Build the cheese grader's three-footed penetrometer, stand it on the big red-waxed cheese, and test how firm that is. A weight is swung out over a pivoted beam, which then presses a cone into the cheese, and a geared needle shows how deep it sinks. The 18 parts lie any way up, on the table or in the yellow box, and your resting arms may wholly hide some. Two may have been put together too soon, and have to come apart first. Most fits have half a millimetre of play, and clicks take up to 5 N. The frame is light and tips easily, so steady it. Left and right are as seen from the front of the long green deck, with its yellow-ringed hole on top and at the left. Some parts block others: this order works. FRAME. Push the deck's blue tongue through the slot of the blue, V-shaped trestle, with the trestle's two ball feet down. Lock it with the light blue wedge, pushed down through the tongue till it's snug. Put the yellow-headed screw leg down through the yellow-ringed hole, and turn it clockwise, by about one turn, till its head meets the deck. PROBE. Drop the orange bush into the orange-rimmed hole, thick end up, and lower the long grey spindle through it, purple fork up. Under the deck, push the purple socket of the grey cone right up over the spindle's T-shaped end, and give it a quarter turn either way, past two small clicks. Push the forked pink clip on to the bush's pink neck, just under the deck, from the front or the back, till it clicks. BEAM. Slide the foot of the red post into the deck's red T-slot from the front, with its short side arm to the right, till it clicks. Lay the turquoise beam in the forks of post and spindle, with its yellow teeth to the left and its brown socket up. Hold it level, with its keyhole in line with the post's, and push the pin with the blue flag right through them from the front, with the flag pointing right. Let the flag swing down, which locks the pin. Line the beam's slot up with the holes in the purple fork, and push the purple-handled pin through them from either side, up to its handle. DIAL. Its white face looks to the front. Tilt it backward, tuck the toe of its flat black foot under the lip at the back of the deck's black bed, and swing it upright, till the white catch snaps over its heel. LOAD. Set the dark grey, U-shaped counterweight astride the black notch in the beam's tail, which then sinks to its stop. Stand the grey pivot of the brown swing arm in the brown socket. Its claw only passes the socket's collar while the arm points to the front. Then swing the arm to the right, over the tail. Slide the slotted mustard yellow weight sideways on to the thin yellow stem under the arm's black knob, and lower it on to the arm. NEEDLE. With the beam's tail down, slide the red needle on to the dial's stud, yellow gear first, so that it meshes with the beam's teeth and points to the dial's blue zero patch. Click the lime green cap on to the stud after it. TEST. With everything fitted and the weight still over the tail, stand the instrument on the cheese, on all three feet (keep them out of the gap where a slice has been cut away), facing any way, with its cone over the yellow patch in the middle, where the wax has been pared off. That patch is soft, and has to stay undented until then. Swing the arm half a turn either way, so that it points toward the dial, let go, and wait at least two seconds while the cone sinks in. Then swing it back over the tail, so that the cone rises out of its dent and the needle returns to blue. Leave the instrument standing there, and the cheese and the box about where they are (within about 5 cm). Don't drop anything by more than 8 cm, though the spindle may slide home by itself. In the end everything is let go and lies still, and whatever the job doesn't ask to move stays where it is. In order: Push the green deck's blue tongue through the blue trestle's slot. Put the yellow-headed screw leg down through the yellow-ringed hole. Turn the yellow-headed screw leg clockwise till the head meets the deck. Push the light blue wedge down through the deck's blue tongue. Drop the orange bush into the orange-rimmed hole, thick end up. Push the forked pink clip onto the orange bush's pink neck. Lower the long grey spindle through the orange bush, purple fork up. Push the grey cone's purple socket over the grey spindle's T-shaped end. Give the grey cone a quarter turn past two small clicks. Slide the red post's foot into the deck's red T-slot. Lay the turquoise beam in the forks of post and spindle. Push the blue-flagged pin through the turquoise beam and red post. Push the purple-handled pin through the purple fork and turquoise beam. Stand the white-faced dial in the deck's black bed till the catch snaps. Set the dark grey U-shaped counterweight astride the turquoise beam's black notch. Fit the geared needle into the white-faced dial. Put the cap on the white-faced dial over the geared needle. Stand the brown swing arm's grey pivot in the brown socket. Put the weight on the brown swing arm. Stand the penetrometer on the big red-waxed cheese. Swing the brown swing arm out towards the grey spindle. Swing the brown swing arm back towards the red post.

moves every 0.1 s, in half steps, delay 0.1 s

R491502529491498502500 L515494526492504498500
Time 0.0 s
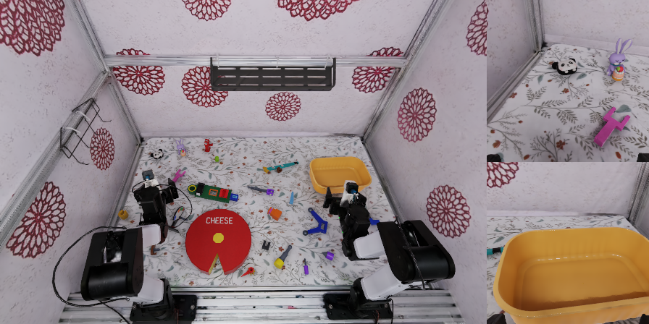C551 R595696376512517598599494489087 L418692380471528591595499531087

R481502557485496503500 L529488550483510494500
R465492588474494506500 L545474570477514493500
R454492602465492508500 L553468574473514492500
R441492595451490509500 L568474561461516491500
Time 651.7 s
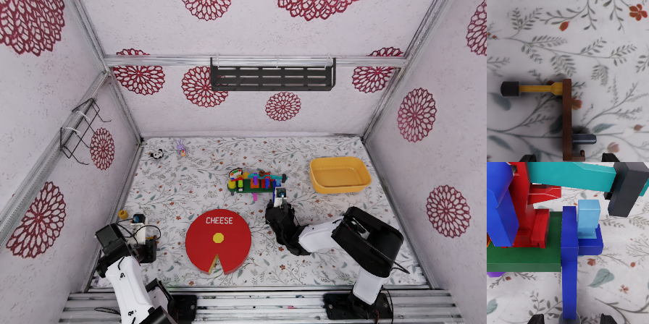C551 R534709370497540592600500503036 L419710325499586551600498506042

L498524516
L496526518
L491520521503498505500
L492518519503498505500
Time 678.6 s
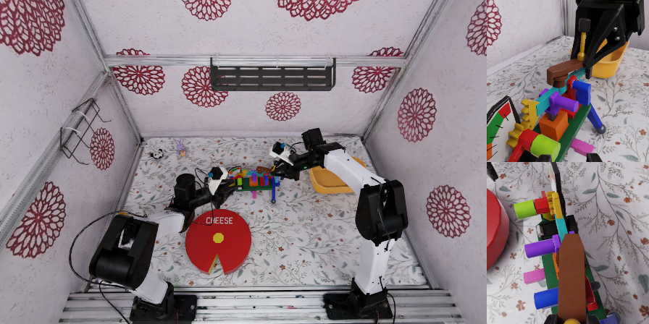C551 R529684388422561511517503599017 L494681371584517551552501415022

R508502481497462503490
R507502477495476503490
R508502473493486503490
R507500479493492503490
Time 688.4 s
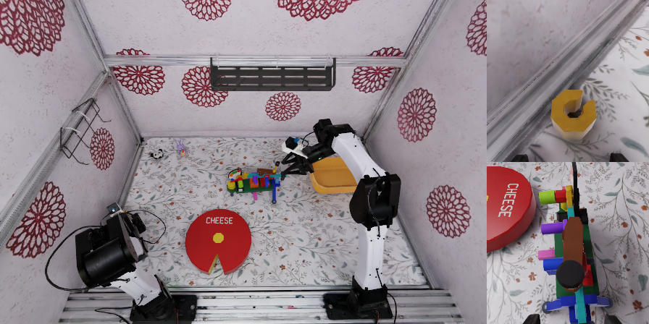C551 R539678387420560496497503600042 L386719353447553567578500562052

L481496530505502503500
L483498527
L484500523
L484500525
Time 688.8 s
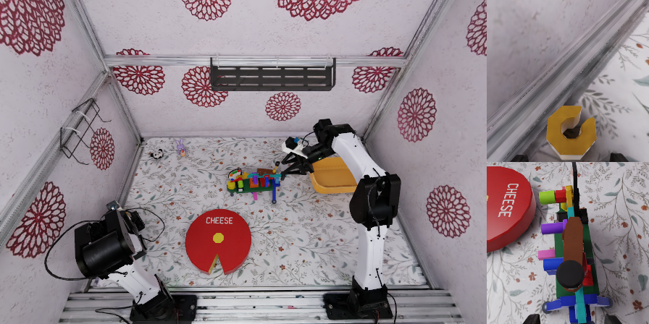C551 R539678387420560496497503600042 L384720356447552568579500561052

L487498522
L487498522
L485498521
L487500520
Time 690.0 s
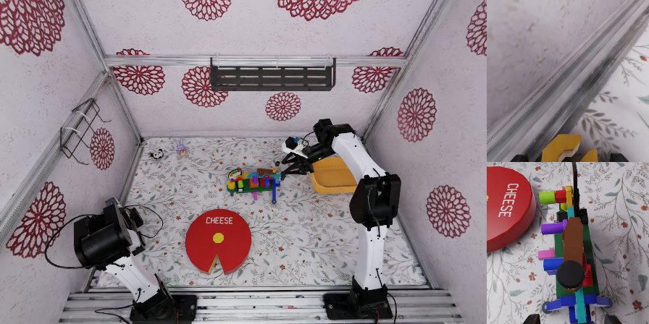C551 R539678387420560496497503600042 L382720360447550569579500561052

hold
L500502498498500500466
L500502498498500500466
L500502500498500500482
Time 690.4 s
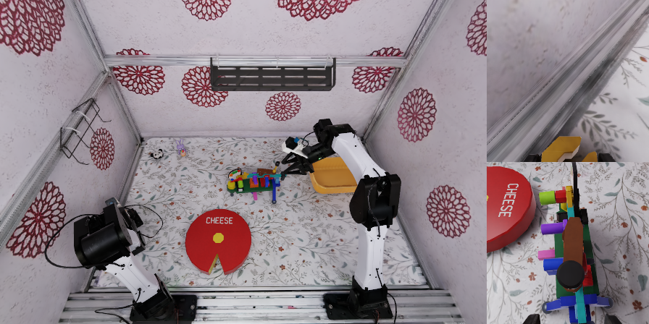C551 R539678387420560496497503600042 L382720360447550569579500561034

L500502498500500500489
L500502498500500500489
L500502498500500500489
R508504494505516505500 L500478498
R514508485510532511500 L500452498
R519506482516546520500 L523440483498506500490
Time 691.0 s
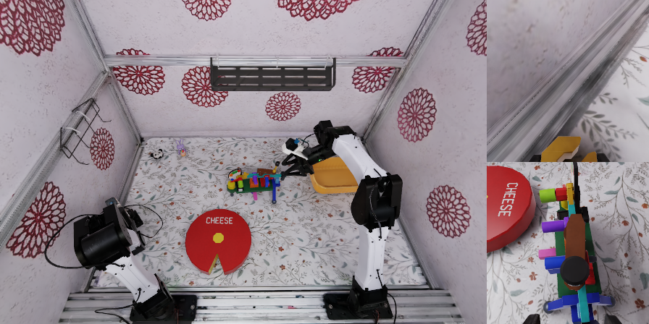C551 R540680384420560498501505600042 L382720360448551568579500561031

R518488504528556529500 L543430473500514502490
R515484522534556539500 L584434472500526502490
R514484528532554547500 L623452473492538498490
R511478531532544548500 L651462486488546497490
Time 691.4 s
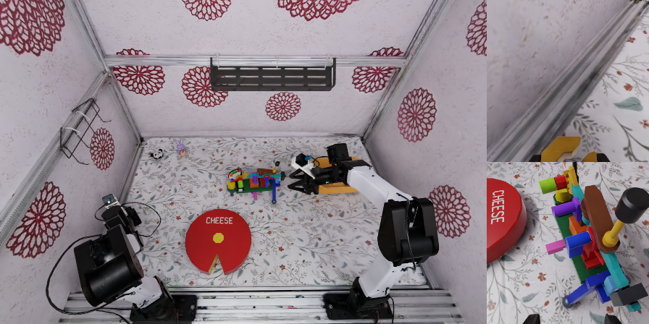C551 R545684375417551522527502596042 L387707357450548572583501556031

R510468529531536550500 L665464497486550497490
R508458527532528548500 L665472497484550498490
R508454520533522545500 L659480496482546498490
R503448521530514532500 L650476500484542500490
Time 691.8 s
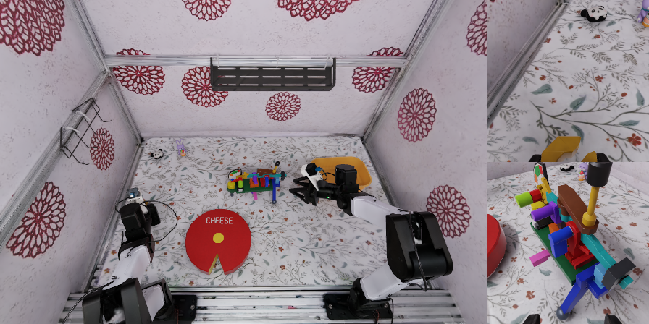C551 R547688374415532541545504589042 L414698358473549583595502530031

R499450520524506520500 L642460508487540503490
R499456522520502513500 L638446516493536503490
R498474516513500507500 L635440519495534503490
R499484512509500504500 L635442521498534501490
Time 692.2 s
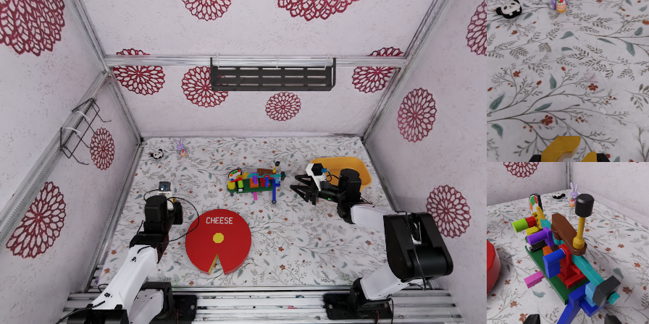C551 R547683375414520547548502587042 L440693360496555583600506501031

R500492510508500502500 L634446525497534503490
R500496510 L633448529499534504490
R500502508 L636444532500534502490
R501504506 L639440536502536500490
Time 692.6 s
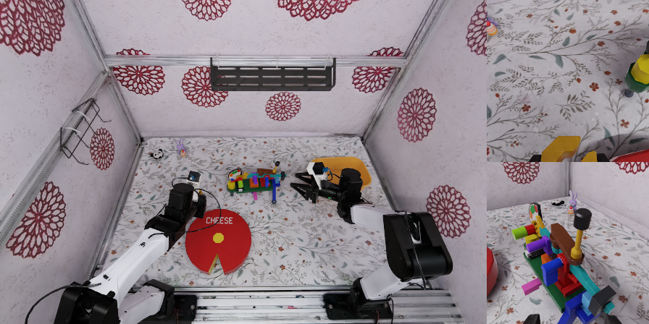C551 R547681376414517548548499588042 L464687364515559579597508476031

R501500504 L641436539504536501490
R501498504 L642438541504538501490
L647440540504542501490
L648444543501544502490
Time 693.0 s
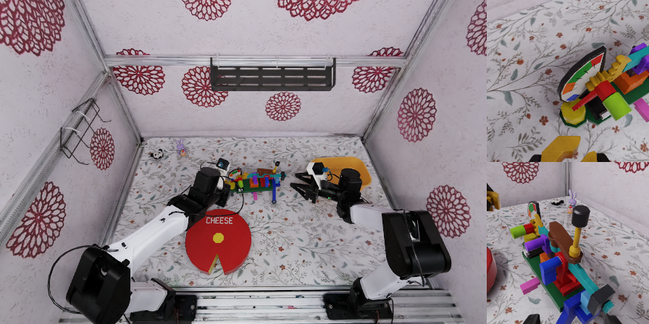C551 R547682376414517548548499588042 L486680372529560574590509458031

L650446543501546502490
L641454545501544502490
L633462545502542500490
L603474542502534500490
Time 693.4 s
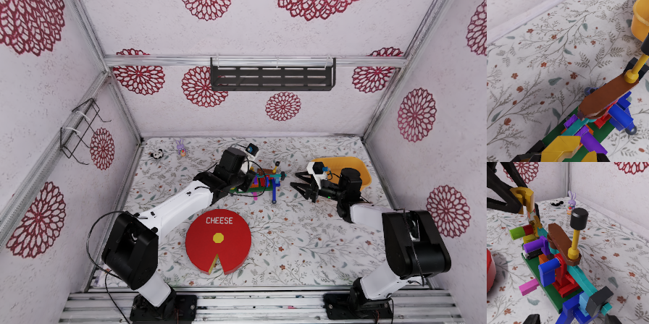C551 R547681377414517548548499588042 L509674382543561566579510439031

L581484539502528500490
L557494519502520500490
L542500504502512499490
L534504494502508499490
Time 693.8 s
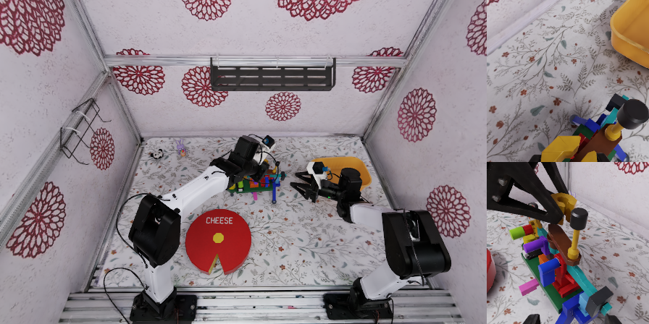C551 R547681377414517548548499588042 L520675389550562560571511430031

L537504492503506497490
L532500495505504497490
L525492498505502495490
L518482500508502494490
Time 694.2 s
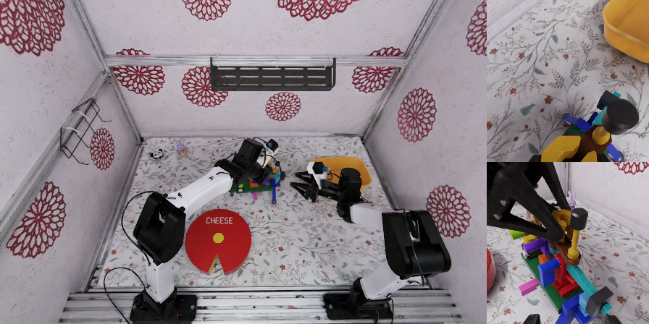C551 R547681377414517548548499588042 L523678388550565557569510428031

L516478504508500494490
L514478501508500494490
L514480501508500494490
L512482501505500495490
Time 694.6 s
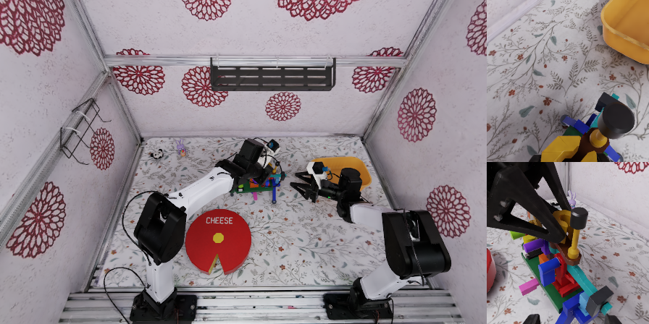C551 R547681377414517548548499588042 L524678388551564558569510428031

L508486500
L502490500
L500490502
L500492502
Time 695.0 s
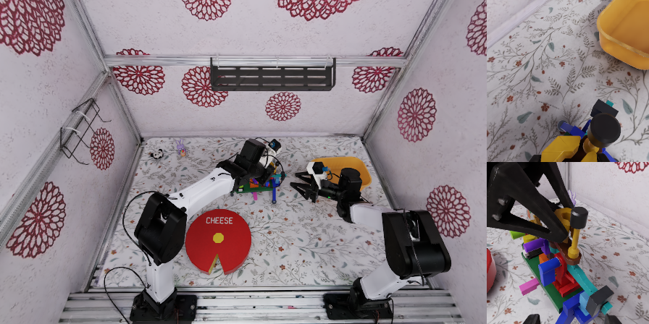C551 R547681377414517548548500588042 L526677388552562558568511428031

L500492502
L500492502
L500492500
L500492500
L500492500
L500494500
L500494500
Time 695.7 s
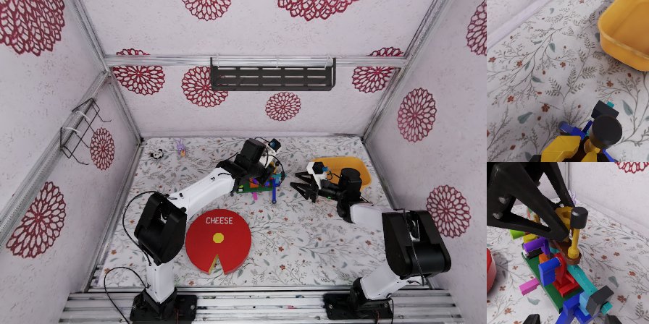C551 R547681377414517548548500588042 L526677388552562559569510428031

hold
hold
hold
hold
